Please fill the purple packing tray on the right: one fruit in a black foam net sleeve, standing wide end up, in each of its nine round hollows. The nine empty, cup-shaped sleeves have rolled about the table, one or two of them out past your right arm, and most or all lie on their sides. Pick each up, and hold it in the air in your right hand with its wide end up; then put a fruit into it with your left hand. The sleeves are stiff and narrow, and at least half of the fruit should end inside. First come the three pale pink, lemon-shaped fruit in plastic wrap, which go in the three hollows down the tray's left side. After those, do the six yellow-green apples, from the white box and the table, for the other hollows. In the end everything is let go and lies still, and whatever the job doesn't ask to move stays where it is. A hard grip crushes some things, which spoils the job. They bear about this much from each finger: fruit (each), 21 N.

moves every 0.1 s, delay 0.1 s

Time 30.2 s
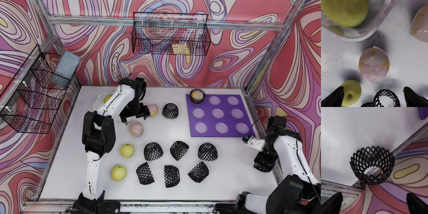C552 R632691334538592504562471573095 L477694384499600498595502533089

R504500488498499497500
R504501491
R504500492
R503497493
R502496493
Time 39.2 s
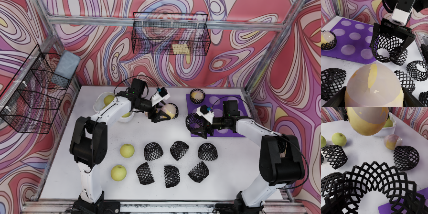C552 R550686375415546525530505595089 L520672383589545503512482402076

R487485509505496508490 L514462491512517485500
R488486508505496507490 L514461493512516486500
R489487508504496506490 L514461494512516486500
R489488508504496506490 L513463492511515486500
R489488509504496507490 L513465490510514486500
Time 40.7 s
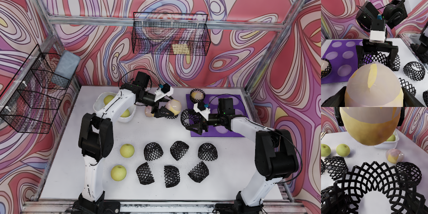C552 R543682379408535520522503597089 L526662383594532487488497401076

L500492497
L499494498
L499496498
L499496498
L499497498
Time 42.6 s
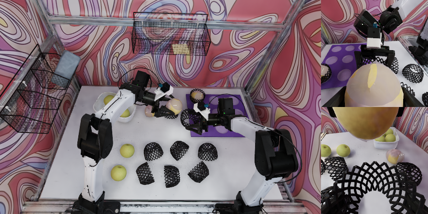C552 R543682379408534520522503597089 L526659382595529486486499401076

L535500504504499499500
L540505504504499499500
L540511505503498499500
L534523506500497501500
L531534508498497502500
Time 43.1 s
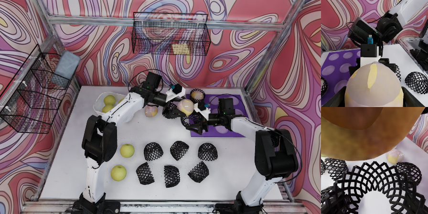C552 R543682379408534520522503597089 L538656378595528485483503401076

R496500498 L529542504497498503500
R494499497 L529549501496499504500
R491497495502497499490 L526550499497499505500
R489495495503497500490 L525549498497500505500
R490495495503497500490 L521538498498501504500
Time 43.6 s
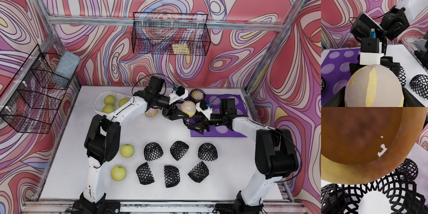C552 R545683380409535521525506597089 L543664380595529487487500401076

R495496497503498499490 L513522503
R499497499 L506512508
R499497499 L506512508
R500497499 L506512508
R500497499 L505510507
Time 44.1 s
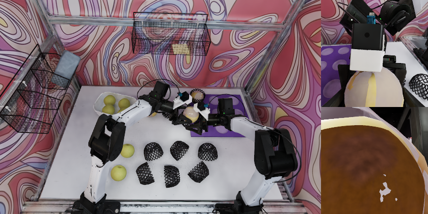C552 R543683379408535519522504597089 L547669378594530485485497401076

R502497500 L503506505501499500508
R504497501 L500500504501499500508
R503496501 L499498503501499500505
R502494500 L498501501
R501493500 L497503500
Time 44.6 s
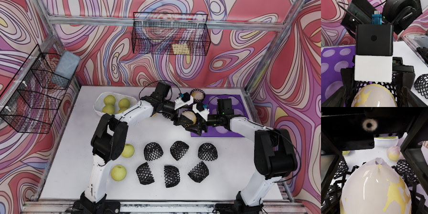C552 R543684378409537520523505597089 L548670379595530486485501401083

R500493500 L497504500
R499495500 L494502501
R499496500501499502504 L490499502
R499497500501499502490 L482496502498498502500
R499497500501499502493 L474492503498497503500
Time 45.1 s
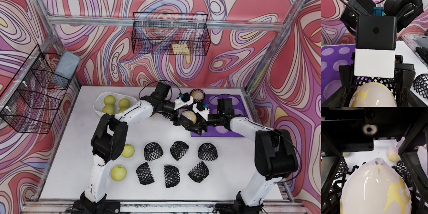C552 R543683378409536520523503597089 L548671379594531486486498401083

R502498505502502502493 L464488504499495504500
R506499510502505501493 L458483503500493504500
R511501521505511501490 L454483502501491505500
R515504530505517501490 L453486501502490506500
R520511537503524500490 L460492500502491506500
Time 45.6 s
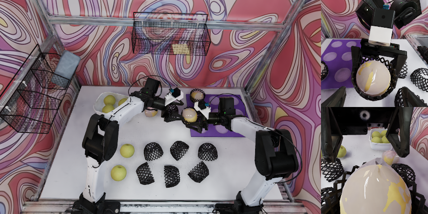C552 R544681382409533525526499596089 L535667383594534494495497400083

R524516543501529500490 L465496500502493506500
R527521545499532500490 L471500499501494506500
R529527546497533500490 L474501498500494506500
R529532547496534500490 L478501496500495505500
R529534546495534500490 L481499496500496504500
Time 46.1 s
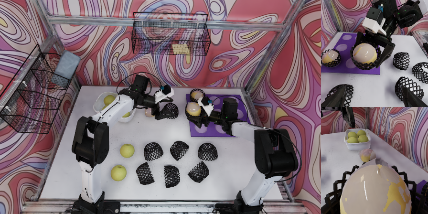C552 R551684394420531551552497585089 L524665385592540503504498400083

R530534545495535500490 L483498496500497503500
R532532545496535500490 L484499496500497503500
R531531543497533501490 L484499496500497503500
R528530541498531501490 L484498495501497503500
R523526538500527501490 L485498495501498503500
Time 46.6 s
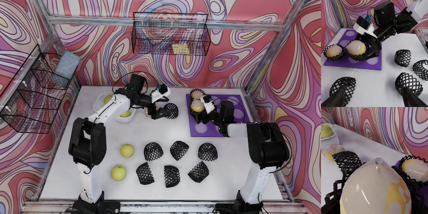C552 R560695407441536572578502562089 L520665386590542506508498400083

R519520534502523500490 L486498495501498502500
R516514530504520500490 L488498495
R513512524505516500490 L490498495
R511512519505513499490 L492498494
R509512515504510499490 L493499494
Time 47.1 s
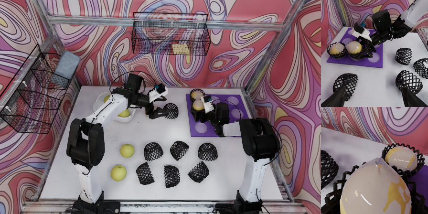C552 R564703415456538581588504547089 L517664386590543508510498401083

R508511513504509499490 L494499494
R507510513504508500490 L494498494
R506510512504507500490 L495498496
R505511511504507499490 L496498498
R505509510504507499490 L498501499
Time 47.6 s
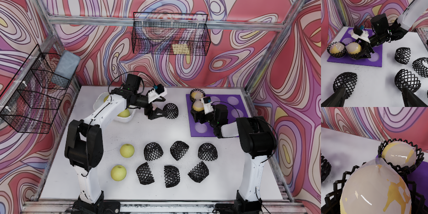C552 R565707416458538582590504544089 L516663385590544509510499401083

R505506509504506499490 L499503499
R505504509504506499490 L500503499
R505504509503506499490
R505505508503506499490
R505505508503506499490
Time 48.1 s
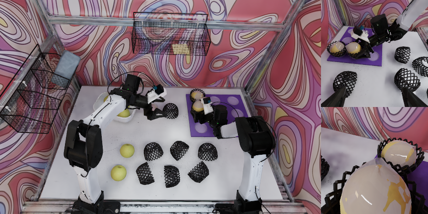C552 R565708417459537583590503543089 L515664384589544509510499401083

R504504507502505499490
R503502505502504500490
R502498504502503500490
R501497503
R500498501
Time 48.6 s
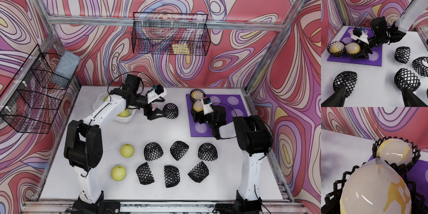C552 R566709418463536586592501539089 L515664384589544509510499401083

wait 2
R500502499
R500502499
R500502499
R500502499
R500502499
R500502499
R500502499
R500502499
R500502499
R500502499
hold
R500502499
hold
R500505499 L500501502499498501507
R500508499 L499502503498496502507
R500510499 L497506508497491504500
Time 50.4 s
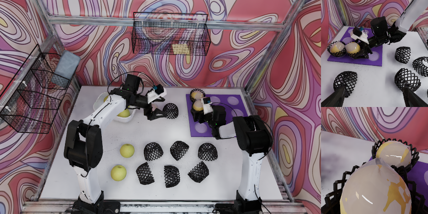C552 R566709419464535586592501539089 L515664385589544509511499401088

R500510499 L495509511496486506500
R500504500 L491512516494480508500
R500502500 L488513520493476509500
R500502500501500500514 L487512522493475509500
R500502500501500500508 L487513523493474509500
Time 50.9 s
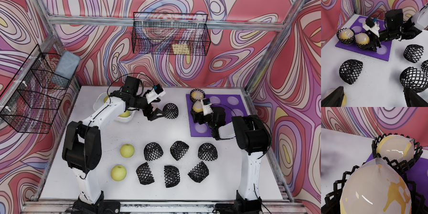C552 R566712418463536586592502539089 L512669389582553522530494405089

R500502500501500500506 L487513523493474509500
R500506498 L487513522493473509500
R500510497497500499500 L486513522493473509500
R500511496496500499500 L486514522493473509500
R500509497497500499500 L485514523493473509500
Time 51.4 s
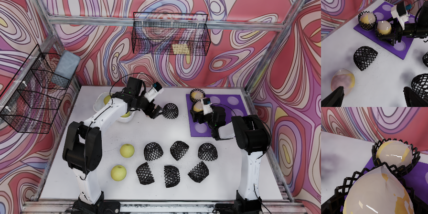C552 R566710419463533587592501539095 L507675396565565539558491419089

R500507497497500500500 L485515524493473509500
R500507497 L485518524491473509500
R500506497 L485523523490473510500
R503505496 L484527520488473511500
R505504495 L484528518488473511500
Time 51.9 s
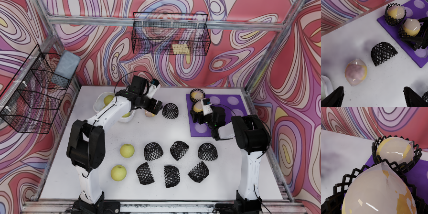C552 R566711419463534586592501539095 L502678403544574550580492441089

R507503489 L485526518489474511500
R509503483 L485525518489475510500
R511492476 L488523518491477508500
R514477474 L490523516492480507500
R515468468499500499500 L491523511493483507500
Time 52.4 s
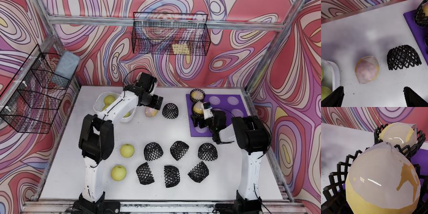C552 R567715413463538585592502540095 L498684410523583551594495466089

R515462467496499498500 L493521509494486506500
R509465478498498498500 L494518505496491505500
R507473473494495495500 L495517504496493505500
R507486464488492491500 L496516504497494504500
R507495464487492492500 L498516505497495504500
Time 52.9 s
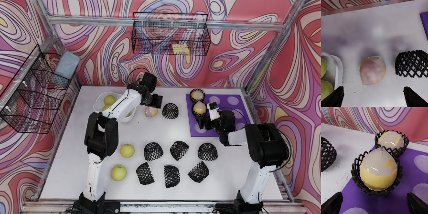C552 R571705404463541583592502540095 L496688412514585550597497477089

R507488462488489489500 L498517505497495504500
R507487458488487487500 L498517505497495504500
R505490465490489489500 L499515505498496504500
R505485464491487488500 L499516504498497503500
R505484461490486487500 L500517504498497503500
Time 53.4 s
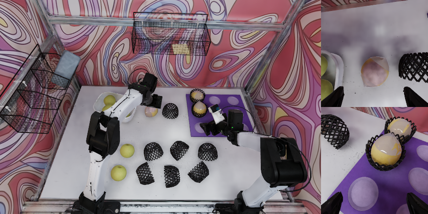C552 R574701390460559570586497551095 L495690413511586549598499481089

R503479458489484485500 L500515504498498503500
R499474458489483485500 L500515504498498503500
R495478460488482484500 L500514504499498503500
R495486459486484482500 L500512504499498503500
R493492458485484481500 L500511504499498503500
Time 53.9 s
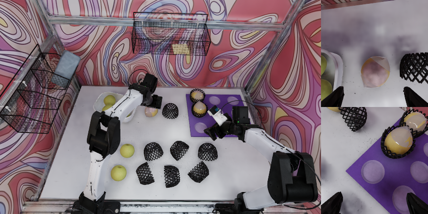C552 R575694378461574555574490566095 L495691413510587548598499482089

R494492458485485481500 L500511504499498503500
R497489460486486481500 L501510503
R497486461486486481500 L500506501
R498486461486486481500
R498487462486486481500 L500497501
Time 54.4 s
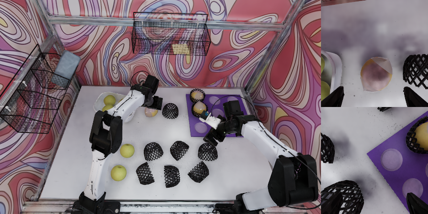C552 R570691366469589533557489582095 L495695414507588548599501483089

R502492463485486481500 L500498501
R506496464484485481500
R508498470485485482500 L499502499
R509497474487484484500 L499502498
R508497477488484485493 L499502498
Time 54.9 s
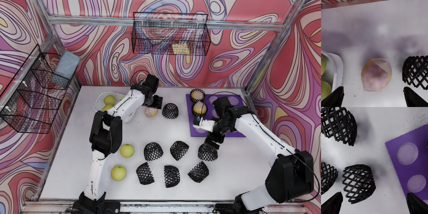C552 R567688357484598515538492592095 L495694415507587549599501484089

R509498477488484485493 L500502499
R508501479490487487500 L500502499
R509503481491490490500 L500502499
R509504483493493492500 L500502499
R508502486494495494500
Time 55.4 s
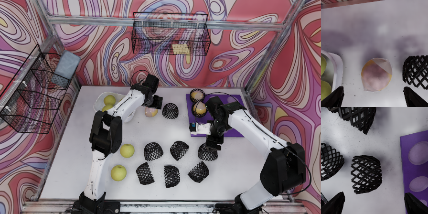C552 R568689353495600504523498597088 L495694414507587548599501484089

R506504488495496495500
R506506488496497496500
R506505489496498497500
R506504489496498497500
R505502491497498498500
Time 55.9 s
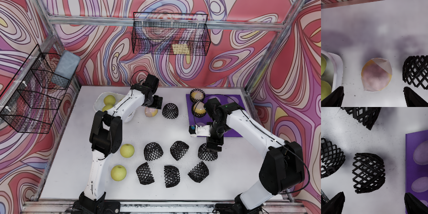C552 R569691352498600501520499598088 L495694414507587548599501484089

R505501491497498498500
R505501491497499498500
R505501491497499498500
R504501491497499498500
R504500493498499498500
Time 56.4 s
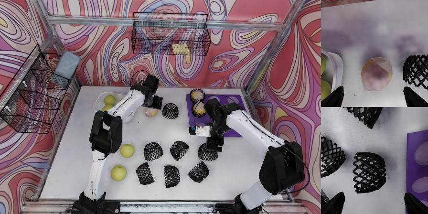C552 R569691351499600500519500598088 L495694414506588548599502484089

R502499495
R501498497
R500498498
R500498499
R500498500
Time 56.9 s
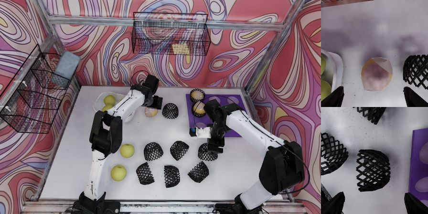C552 R570692350501600498518502598088 L495694414506588548599502484089

R499498500
R499498501
R499498501
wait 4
R500503501
R501507501
R500516505502499501500
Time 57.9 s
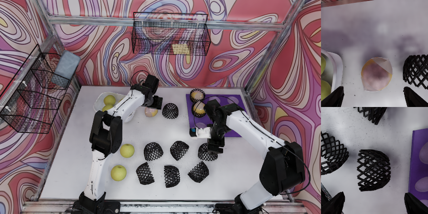C552 R570692349501600498518501598088 L495694414507588548599501484089

R498524509504498502500
R499529507502497502500
R500530503501498501500
R500525504
R499521504
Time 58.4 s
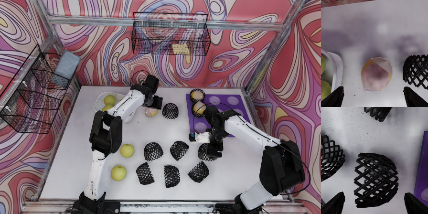C552 R570700348501600498515501599088 L495694414507588548599501484089

R499513507
R499510506
R499508504
R500508503
R500508502
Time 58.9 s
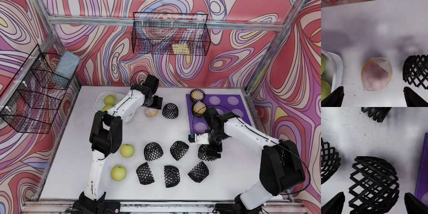C552 R570702349500600501515499599088 L495694414507588548599501484089

R500508501
R500507501497500500470
R500505500498500500470
R500502500499500501485
hold
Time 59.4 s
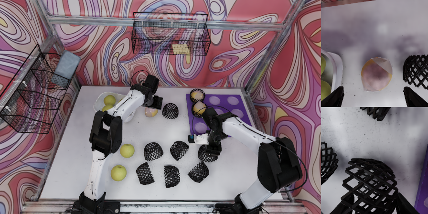C552 R570705349501600499515501599060 L495694414507588548599501484089

hold
hold
R499497500 L500499500500502501500
R499495499 L500499500499504501500
R498493499 L500498498498510504500
R498491498 L500498497497514507500
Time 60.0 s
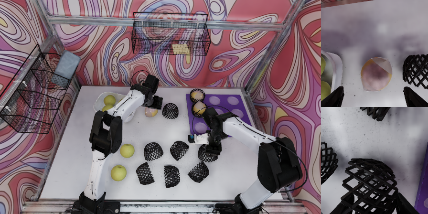C552 R570705349500600499515501599060 L495694414507588548598502482089

R498491498500512500500 L501496495495520509500
R499491500501525500500 L502494494495524511500
R499491502501547500500 L504493493495526511500
R499491503502563500500 L506493491495527511500
R498491503502574500500 L506494495496526510500
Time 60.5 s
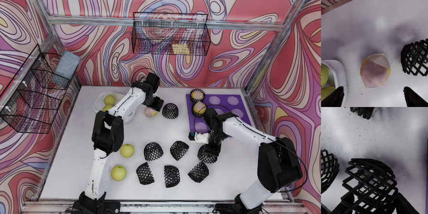C552 R570705348500600497539503592060 L497693413509590542591510459089

R498491503502580500500 L506496498497524509500
R498491504502583499500 L504500497497519508500
R498491504502584499500 L502503496497515506500
R499491505502585499500 L501505495497511505500
R499492505503585499500 L501504497498509503500
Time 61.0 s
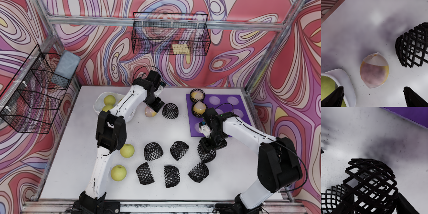C552 R570704349500600497594501534060 L498693413510592538578516440089

R499493505503585499500 L501503500499506502500
R499493505503585499500 L500503501499504501500
R500493505503572499500 L500502501
R500493505503559499500
R500494505503538499500 L500498501
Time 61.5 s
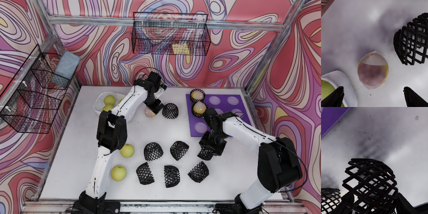C552 R569704349499600496577498436060 L498696412509593535573517434089

R500495505503523499500 L500497502
R501497505503513498500 L500497501
R501500504504507498500
R501501504503505498500
R502502504503503498500
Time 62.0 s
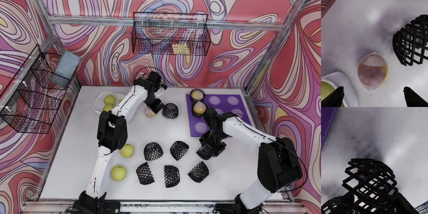C552 R569704350498600496559498419060 L499695413510593535573517433089

R503501503503503498500
R503500503503502498500
R503500503503502498500
R503500503502502498500
R503500503503502498529
R503500503502502498529
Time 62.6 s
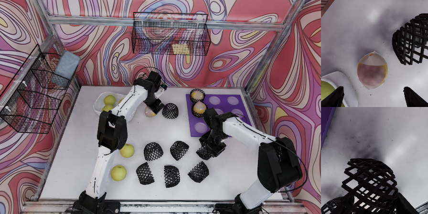C552 R569705350498600497558499418066 L499695412510593535572517433089

R503499502502501498515
R502497502
R502497501
R501497500
R500493500
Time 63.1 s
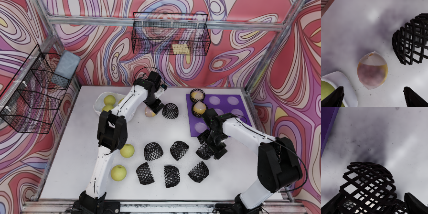C552 R570706350500600498557499418088 L499695412510593535572517433089

R500490500
R501478494498499499500
R503467490495499498500
R500460494496495497500
R498460497497490497500
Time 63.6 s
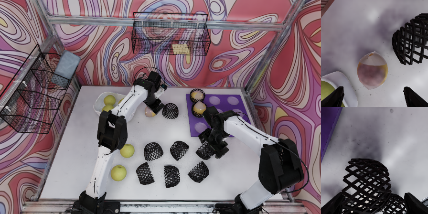C552 R570700350501600498557498418088 L499695412510593535572517433089

R496471496495483495500
R496481494492478493500
R495490493490474492500
R495496494489473491500
R495498496490472491500
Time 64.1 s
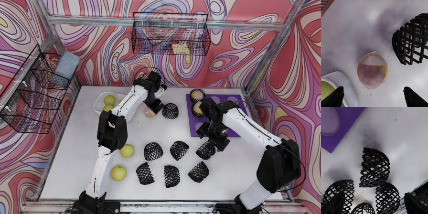C552 R567689351506600497571493430088 L499695412510593535572517433089

R495498498491471491500
R497498497491471492500
R499500495490471493500
R502502494489470494500
R503502494489470495500
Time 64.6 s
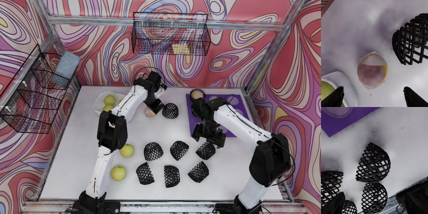C552 R565688350516598493589482458088 L499695412510593535572517433089

R502503494489470496500
R502503494489470496500
R501503494489469496500
R501503495489469496500
R500502495490469495500
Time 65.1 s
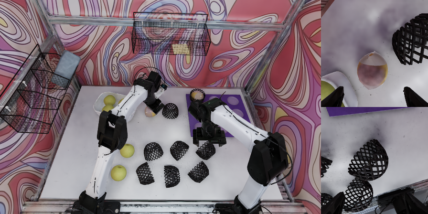C552 R565688348523597491597476491088 L499695412510593535572517433089

R500502496490470494500
R499502496490470494500
R499502497490470493500
R499502497491471493507
R499502498491472493507
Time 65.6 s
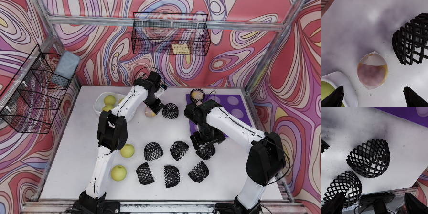C552 R565688347531595494592472526089 L499695412510593535572517433089

R500506498492477494500
R502509499492482495500
R502512499493486495500
R503515499494490496500
R502516500495493497500
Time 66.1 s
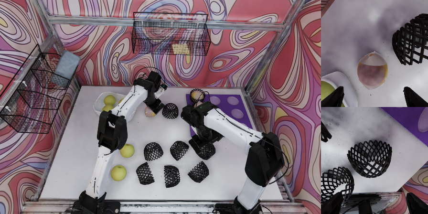C552 R565689347536593498583469547094 L499695412510593535572517433089

R502515500495495498500
R501512500496497498500
R501510500496497498500
R501509499496498498500
R501508498495498498500
